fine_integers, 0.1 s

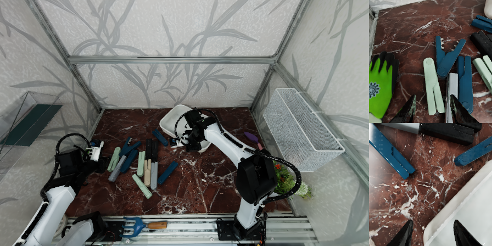R 349 -74 129, 15 36 -92, 95 19 23, 50. L 290 335 122, 75 -8 -66, -16 -98 -6, 44. Camera -47 -60 795, 64 0 -77, -1 -100 0
34924,-7352,12925,-18435,-23470,-5812,4950,28978,33527,12242,28340,-2700,12935,4389

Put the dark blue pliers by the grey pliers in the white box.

29982,-3408,11861,-13029,-24926,-3258,4881,26494,31998,13811,27532,-3932,12474,4270
